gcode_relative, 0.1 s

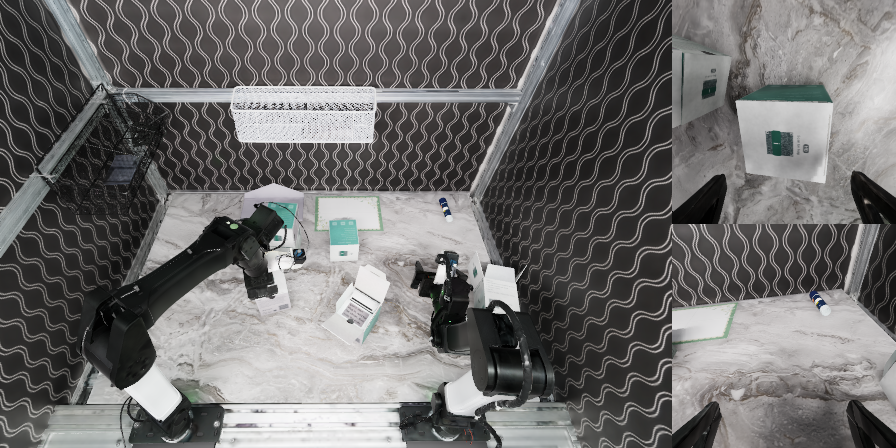R 368 -335 96, 96 -7 -28, -9 -99 -7, 92. L 306 125 152, 21 -6 -98, -95 -26 -19, 91. Camera -123 -47 895, 63 -1 -78, -1 -100 1

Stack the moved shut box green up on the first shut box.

T2 G91 G1 X-0.3 Y-0.3 Z0.4 A0.0 B0.0 C0.0 S92.4
